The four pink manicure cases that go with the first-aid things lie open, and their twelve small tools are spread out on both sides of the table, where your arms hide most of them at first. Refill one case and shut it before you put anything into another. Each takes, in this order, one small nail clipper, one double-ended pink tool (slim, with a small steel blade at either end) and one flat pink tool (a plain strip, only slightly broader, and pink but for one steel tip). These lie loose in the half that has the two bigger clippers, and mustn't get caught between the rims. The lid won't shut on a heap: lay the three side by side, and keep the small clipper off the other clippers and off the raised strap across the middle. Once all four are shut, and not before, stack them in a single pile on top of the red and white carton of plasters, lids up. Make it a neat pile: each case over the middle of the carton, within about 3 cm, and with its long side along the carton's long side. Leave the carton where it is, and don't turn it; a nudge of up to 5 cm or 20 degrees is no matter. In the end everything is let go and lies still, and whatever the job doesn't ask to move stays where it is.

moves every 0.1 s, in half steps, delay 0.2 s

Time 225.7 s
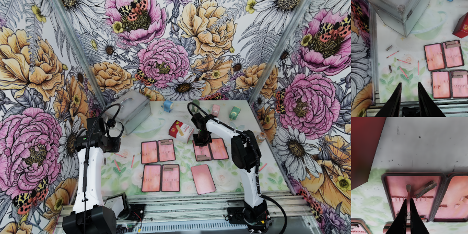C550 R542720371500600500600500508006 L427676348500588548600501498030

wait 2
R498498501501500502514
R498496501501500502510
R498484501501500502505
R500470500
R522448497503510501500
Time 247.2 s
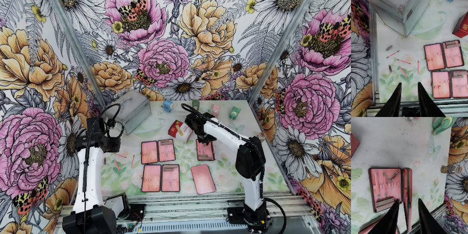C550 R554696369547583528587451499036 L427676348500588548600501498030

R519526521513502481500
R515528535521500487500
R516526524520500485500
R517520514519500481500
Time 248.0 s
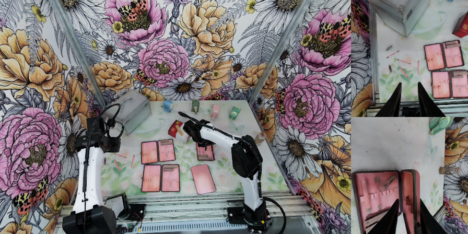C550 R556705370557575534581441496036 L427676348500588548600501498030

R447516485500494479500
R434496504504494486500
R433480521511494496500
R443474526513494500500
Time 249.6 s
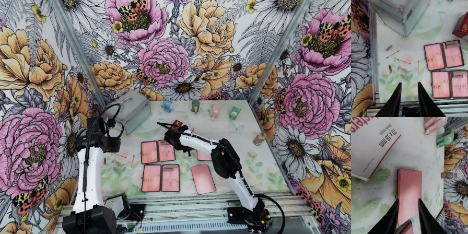C550 R536710369560568543575434501036 L427676348500588548600501498030

hold
R503488497499502503500 L490510501495498497500
R509476495 L480518502491496497500
R534472483490500520500 L449544506479490498500
R556468472482496535500 L425564507469486501500
R587458451472492551500 L401588513464482505500
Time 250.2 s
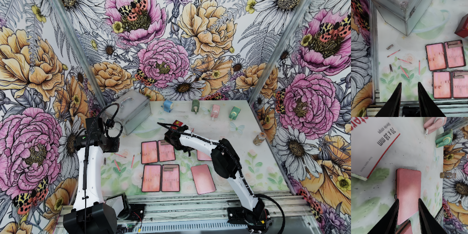C550 R536710368560568542574433502036 L425678348499589545600501501030

R595450449467490563500 L387600519463478510500
R604454438465488561500 L396610516463480508505
R606464431463486556500 L409614510464482505505
R610474423463486554500 L434598502469486501500
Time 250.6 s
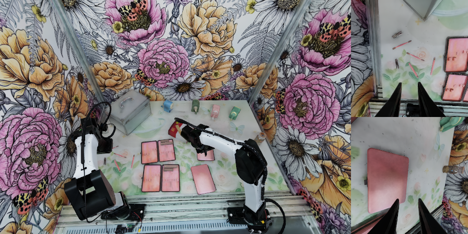C550 R555703360548582531584447509036 L411694349496597524599501512031

R611474421464486553500 L451582497474490498500
R609472421467486555496 L470556497482494497500
R607472420469486554500 L480538496487496498500
R609474426474492550500 L489518497491498499500
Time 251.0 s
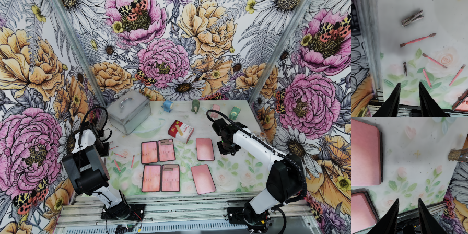C550 R579696349529595514594469512036 L402712349497600506598501520034

R609476434479498547500 L491506499
R599480454489504537500 L493502498
R587474477499506530500 L494502495
R558478498507504521500 L496504493
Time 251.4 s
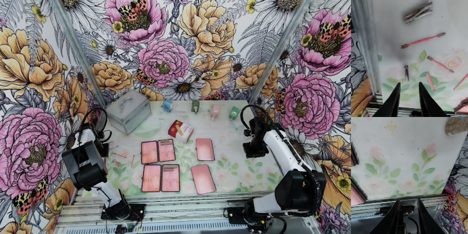C550 R604692339511599499599489504033 L400715349498600503598501521034

R538486509507504517500 L496504493
R509492510509500514500 L496502495
R495494510508496512500 L498502494
R487494511510496512500 L501500496
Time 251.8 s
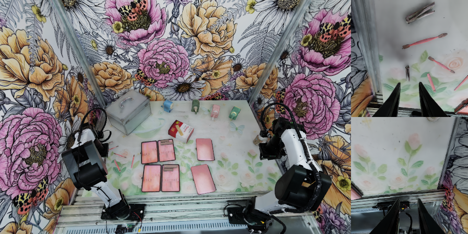C550 R617690336505600496600495496033 L400715349498600503598501521034

R487492511509496510500 L503500495
R487492511509496510500 L503500497
R487492512509496510500
R488494510509496508500
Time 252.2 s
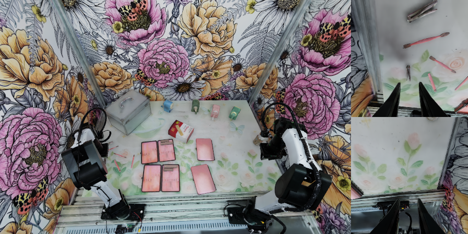C550 R618690336504600496600496496033 L399715349498600501598501521034

R492494507508498506500
R495496506505500503500
R499496503
R501496502
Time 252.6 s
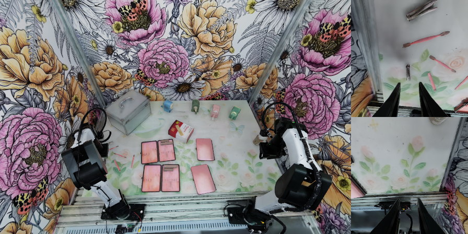C550 R616689337500600498600500498033 L400715348499600501598501521034

R503496501
hold
hold
hold
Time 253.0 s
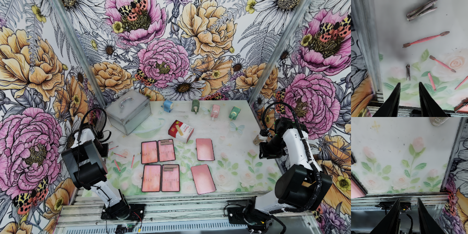C550 R616689337499600499600501498033 L400715348498600501598501521034

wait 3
L498512501
L496522501503498501500
L497538503
L496550501500496500500
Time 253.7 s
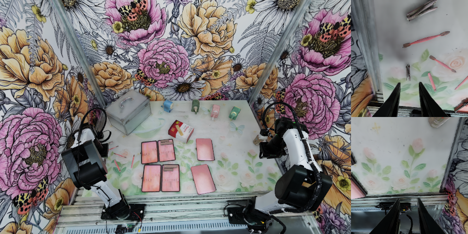C550 R616689338500600500600500498033 L400716348499600501598501521034

L497550499
L497542499
L497530499
L497524499
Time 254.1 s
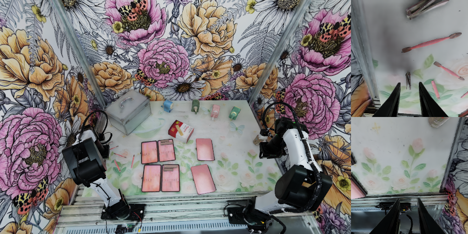C550 R616689338500600500600500498033 L399722349499600500598501521034

L499520496
L500516494
L502512493500496500495
L501512491500496500495
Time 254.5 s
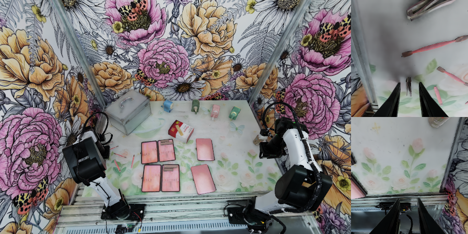C550 R616689338500600500600500498033 L399724350498600501598501521034

L501512491500496500492
L501510491500496500492
L500506494500496500492
L499502496500498500492
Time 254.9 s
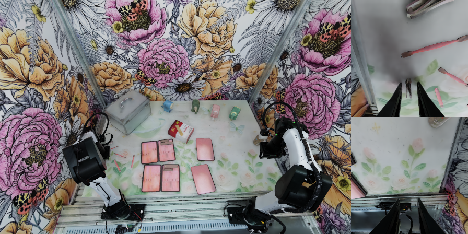C550 R616689338500600500600500498033 L399725349498600501598501521026

L499502496500498500492
L501502496500498500492
L501502496500498500493
L501502496500500500495
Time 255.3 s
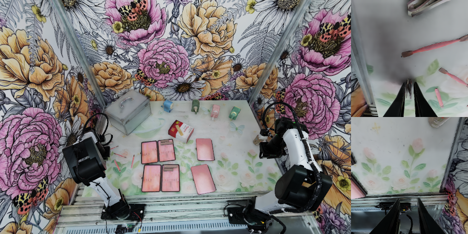C550 R616689338500600500600500498033 L399725349498600502597501522015

L501502496500500500495
L501502496498500501495
L501502496498500501495
L501502496498500501495
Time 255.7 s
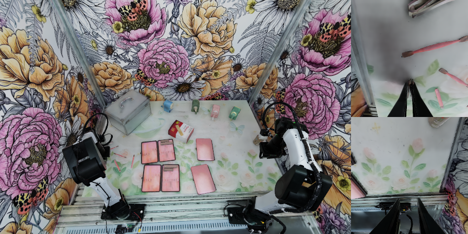C550 R616689338500600500600500498033 L399725349498600502597501523009

L501502496498500501506
L499502498
L499502498
L501502497
L499502498
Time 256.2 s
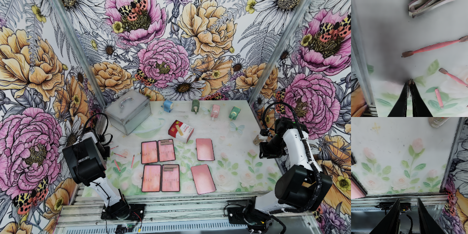C550 R616689338500600500600500498033 L399725349498600502597501523009

L501502496
L499502498
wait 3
L501486497
L501472497
L504436492497490499500
L510402491497482499500
L555398476499464498500
L602412459500448500500
L648442436497446497500
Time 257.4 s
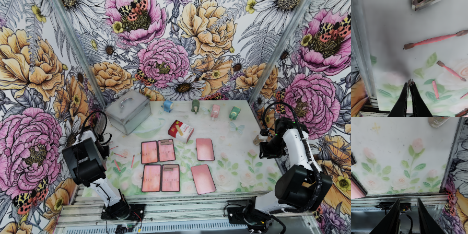C550 R616689338500600500600500498033 L399720347499600499596502528009

L666464428494448495500
L660476436497450497500
L653478447504452499500
L654482457508452498500
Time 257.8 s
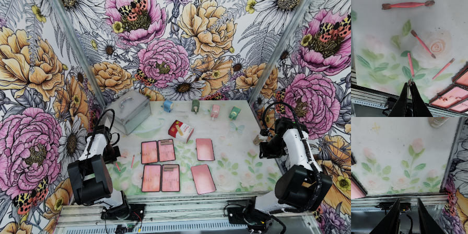C550 R616689338500600500600500497033 L421711339498600498589503546009

L656486461511450494500
L661492464510448493500
L664498462509444489500
L668502459507444487500
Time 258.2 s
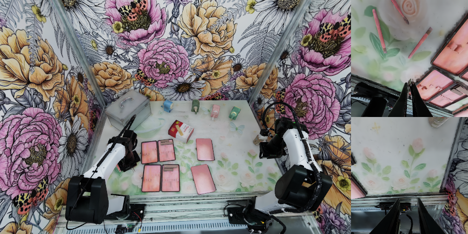C550 R616689338500600500600500497033 L444710332497600501583502556009

L668506455506444486500
L671510456503458484500
L674510466505472482500
L631520477503484484500
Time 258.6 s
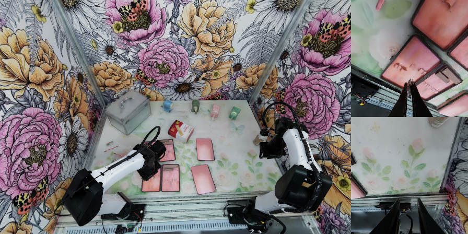C550 R616689338500600500600500497033 L470712323499600503574499567009

L589534482501494489500
L534534483497494499500
L502534480494498506500
L496518482494500506500
